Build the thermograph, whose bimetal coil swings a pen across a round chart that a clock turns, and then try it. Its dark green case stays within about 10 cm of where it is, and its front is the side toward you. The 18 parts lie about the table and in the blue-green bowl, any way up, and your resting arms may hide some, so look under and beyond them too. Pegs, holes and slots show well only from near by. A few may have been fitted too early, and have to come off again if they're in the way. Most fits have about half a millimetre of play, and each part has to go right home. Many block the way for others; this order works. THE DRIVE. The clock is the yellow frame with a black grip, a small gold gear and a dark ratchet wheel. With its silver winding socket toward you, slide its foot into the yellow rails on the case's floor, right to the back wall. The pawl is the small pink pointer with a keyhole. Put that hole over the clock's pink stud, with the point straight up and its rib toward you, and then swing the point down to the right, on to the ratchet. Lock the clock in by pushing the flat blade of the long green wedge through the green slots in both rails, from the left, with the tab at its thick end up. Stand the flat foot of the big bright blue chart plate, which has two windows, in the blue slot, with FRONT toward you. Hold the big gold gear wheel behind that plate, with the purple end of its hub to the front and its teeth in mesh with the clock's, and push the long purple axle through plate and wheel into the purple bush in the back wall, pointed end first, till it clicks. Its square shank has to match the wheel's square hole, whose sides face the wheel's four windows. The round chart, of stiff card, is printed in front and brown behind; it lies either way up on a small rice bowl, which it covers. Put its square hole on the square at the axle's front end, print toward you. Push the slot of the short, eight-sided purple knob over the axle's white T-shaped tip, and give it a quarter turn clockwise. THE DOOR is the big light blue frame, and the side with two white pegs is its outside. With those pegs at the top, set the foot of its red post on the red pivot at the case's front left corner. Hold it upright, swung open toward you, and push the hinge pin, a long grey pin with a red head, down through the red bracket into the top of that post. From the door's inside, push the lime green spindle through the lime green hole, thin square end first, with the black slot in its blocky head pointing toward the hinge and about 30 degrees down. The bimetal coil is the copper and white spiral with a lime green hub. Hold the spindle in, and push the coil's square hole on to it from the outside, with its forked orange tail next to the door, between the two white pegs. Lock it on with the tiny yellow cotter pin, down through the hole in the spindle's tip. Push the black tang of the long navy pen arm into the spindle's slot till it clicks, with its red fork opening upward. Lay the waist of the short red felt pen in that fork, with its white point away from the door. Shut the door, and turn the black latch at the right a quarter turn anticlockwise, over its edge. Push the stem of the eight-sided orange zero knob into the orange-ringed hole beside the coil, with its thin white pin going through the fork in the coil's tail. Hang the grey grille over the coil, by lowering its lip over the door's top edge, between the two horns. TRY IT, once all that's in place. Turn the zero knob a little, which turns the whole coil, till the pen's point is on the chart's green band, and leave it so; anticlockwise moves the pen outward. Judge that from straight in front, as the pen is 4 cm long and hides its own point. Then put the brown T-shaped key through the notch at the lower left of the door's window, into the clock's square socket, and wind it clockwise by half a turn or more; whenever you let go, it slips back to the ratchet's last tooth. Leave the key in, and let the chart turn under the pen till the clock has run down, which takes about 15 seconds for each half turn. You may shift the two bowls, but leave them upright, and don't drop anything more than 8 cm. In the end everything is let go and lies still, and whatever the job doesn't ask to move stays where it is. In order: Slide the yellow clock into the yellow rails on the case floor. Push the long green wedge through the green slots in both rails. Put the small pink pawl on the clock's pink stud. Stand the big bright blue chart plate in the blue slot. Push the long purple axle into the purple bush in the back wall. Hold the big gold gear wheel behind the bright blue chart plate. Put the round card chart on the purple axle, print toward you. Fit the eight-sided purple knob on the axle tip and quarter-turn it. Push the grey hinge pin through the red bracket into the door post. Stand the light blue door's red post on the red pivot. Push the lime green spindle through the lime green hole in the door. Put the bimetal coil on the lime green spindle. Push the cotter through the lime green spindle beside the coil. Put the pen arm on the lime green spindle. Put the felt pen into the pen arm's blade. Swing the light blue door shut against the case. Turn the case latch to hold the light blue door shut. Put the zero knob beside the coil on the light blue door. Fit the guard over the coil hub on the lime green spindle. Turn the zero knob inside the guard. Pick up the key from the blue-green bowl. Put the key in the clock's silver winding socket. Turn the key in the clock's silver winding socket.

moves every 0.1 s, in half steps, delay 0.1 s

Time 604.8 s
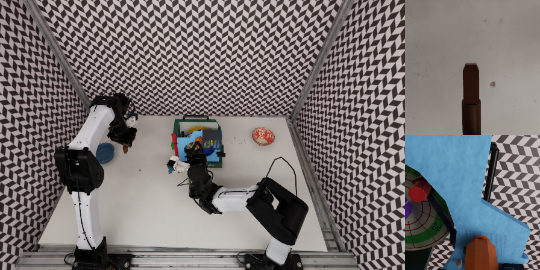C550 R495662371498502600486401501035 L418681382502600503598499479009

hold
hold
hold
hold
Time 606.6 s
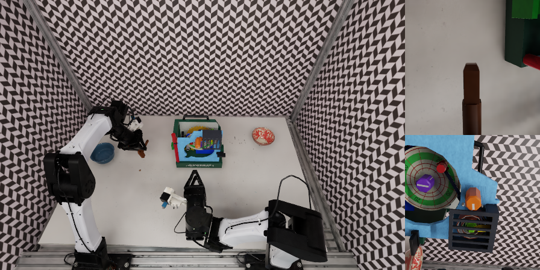C550 R494661339497500600492400500035 L436680378545589509589455497009

R496510453498494534500 L558452481511480448491
R498512470496494538500 L563444485513478444491
R503510492495498544500 L567438492516478442491
R503506500495498549500 L570438495516478439491
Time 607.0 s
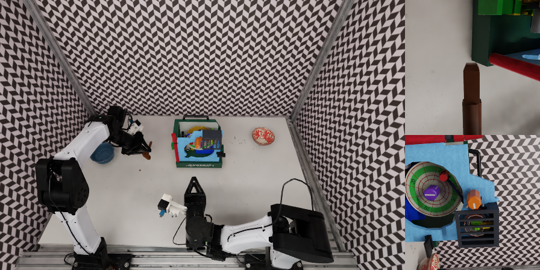C550 R492661332492500600509400501035 L443679374560579515579439506009

R498508501494496551500 L570436495517480437491
R497510503492494549500 L573432495517480437491
R495512504492492549500 L571426494520482438491
R495512507492492549500 L571420494523482438491
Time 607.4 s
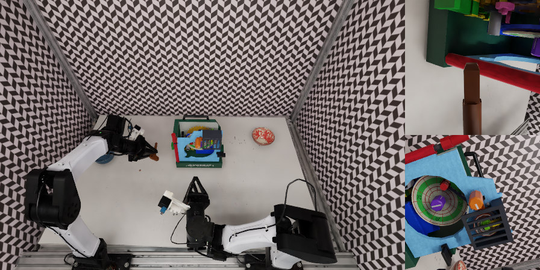C550 R492660332491500600535406504035 L451676371575561526560421514009

R495514507492492549500 L567416492524482437491
R495514507491494550500 L563412490524482437491
R497512508491494550500 L560410487524482437491
R497512508489494552500 L558408484527482437491
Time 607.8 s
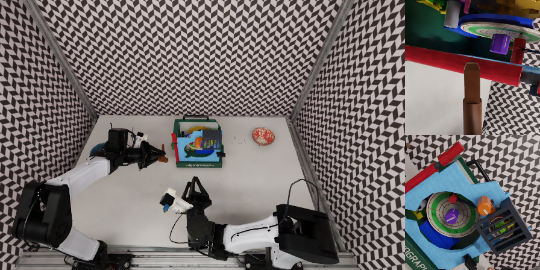C550 R490660332486501599558419509035 L461674368584540537536409518009

R497512508488494550500 L555414478526484438491
R498512507488494550500 L552422474524482439491
R498514507488494547500 L543434473519484449491
R498516507487494543500 L537446476516488457491
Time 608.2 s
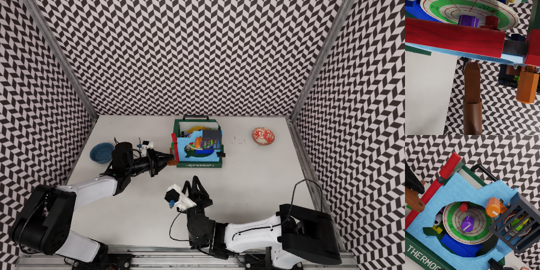C550 R489660333482501598577438514035 L470671362588519544512402518009

R500516506489496533500 L524458485514490467491
R500516506488496535500 L517472486510492475491
R498516507488496535500 L511480485508496482491
R501516507490496528500 L507482486508498488491
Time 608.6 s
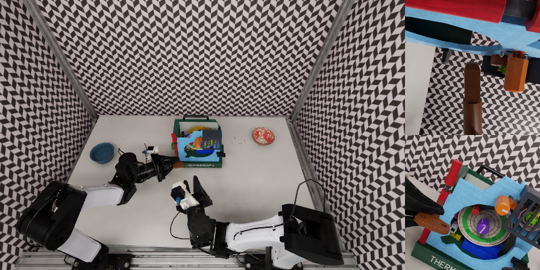C550 R489660333479502598588456519035 L476670359588507547498402518009

R501516507488496532500 L502480490509498489491
R500516506487496537500 L499482490509498492491
R500516506484496543500 L498484491509498495491
R498518507483496544500 L498484491509500495491
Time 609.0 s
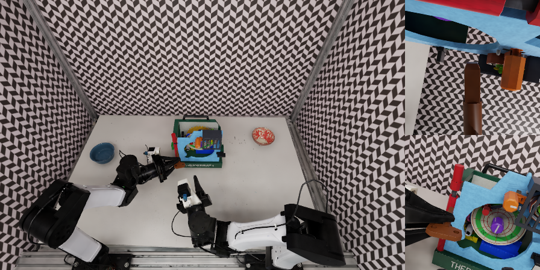C550 R488660333476502597594475524035 L477670359588505548495402518009

R500516506482494547500 L498486491509500495491
R500518506481494548500 L498486489509500495491
R500518506480494547500 L498486491507500496491
R498518507480496547500 L500488494
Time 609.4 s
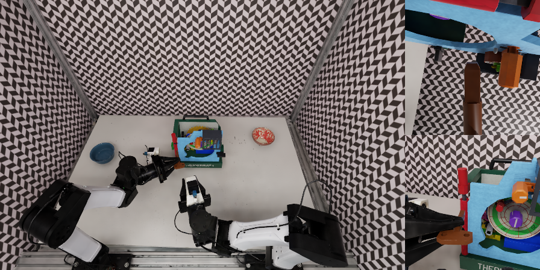C550 R487660334472503596596502528035 L476669358588503548494402516009

R498520507478496545500 L500488497
R497522505478496545500 L500490497
R498520504478496545500 L499494498
R501520504477496544500 L499496498
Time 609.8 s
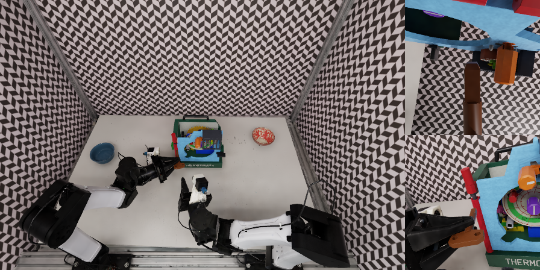C550 R486661334469504595591529529035 L477668358588501548493401515009

R501522504475496545500 L499496498
R501522504474498544500 L499496498
R498524504474498544500
R500526503474498544500
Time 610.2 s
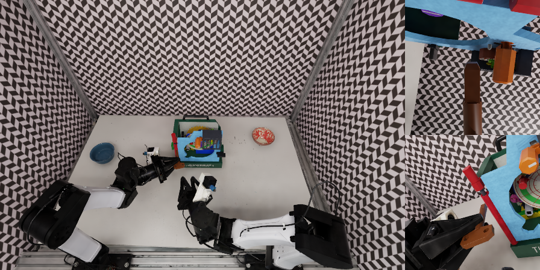C550 R485661334465506594580554526035 L476668358588501548493401514009

R501524504474498544500
R501522504473498542500
R502522506473498542500
R501524504472498540500
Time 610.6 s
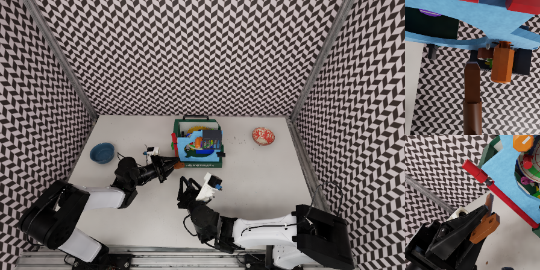C550 R484661334461507592563575520035 L476668358588501548493401514009

R503524503478500527500
R504524502486500512500
R505522503493500501500
R507522505496502495500
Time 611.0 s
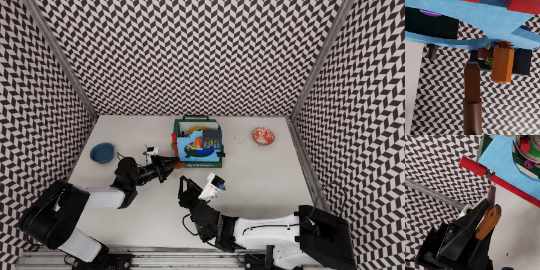C550 R484662334459509591549586514035 L476668358588501548493401514009

R507520505496502493500
R507518505496502493500
R507518505496502493500
R504514502498502494500
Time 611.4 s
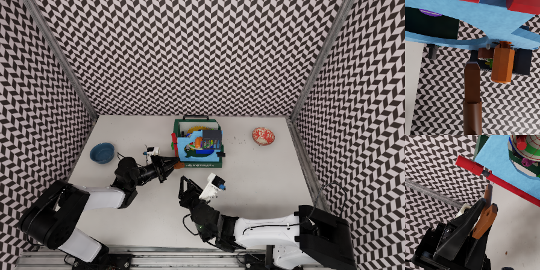C550 R484663334459510591549586513035 L476668358588501548493401514009

R503510500
R502504499
R500502500
hold
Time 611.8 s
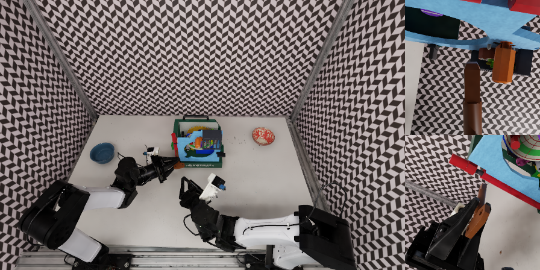C550 R485664335459512591551585512035 L476668358588501548493401514009

hold
hold
R500502500493500514500
R498502501487500527500
R497504500480498538500
